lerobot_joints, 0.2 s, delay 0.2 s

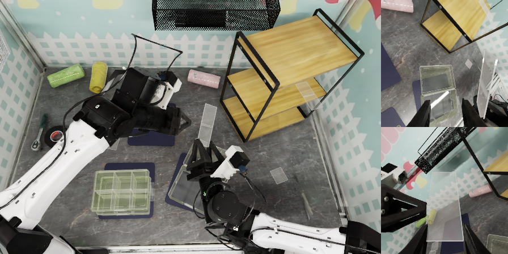R joints 65 74 29 50 57 35, 266 -69 257, 99 13 5, 13 -77 -62, 43. L joints -37 97 99 -50 21 -21, 328 -7 277, 30 -65 -70, -47 -74 49, 40. Camera -5 -3 863, 47 -5 -88, -2 -100 4
{"right_j1.pos": 64.6, "right_j2.pos": 74.1, "right_j3.pos": 28.8, "right_j4.pos": 50.0, "right_j5.pos": 57.1, "right_j6.pos": 35.1, "right_grip.pos": 47, "left_j1.pos": -36.9, "left_j2.pos": 97.0, "left_j3.pos": 98.9, "left_j4.pos": -49.7, "left_j5.pos": 21.2, "left_j6.pos": -21.3, "left_grip.pos": 43}

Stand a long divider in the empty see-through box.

{"right_j1.pos": 61.7, "right_j2.pos": 82.8, "right_j3.pos": 28.6, "right_j4.pos": 62.9, "right_j5.pos": 55.9, "right_j6.pos": 41.8, "right_grip.pos": 0, "left_j1.pos": -38.2, "left_j2.pos": 100.3, "left_j3.pos": 102.7, "left_j4.pos": -47.0, "left_j5.pos": 18.9, "left_j6.pos": -25.6, "left_grip.pos": 43}
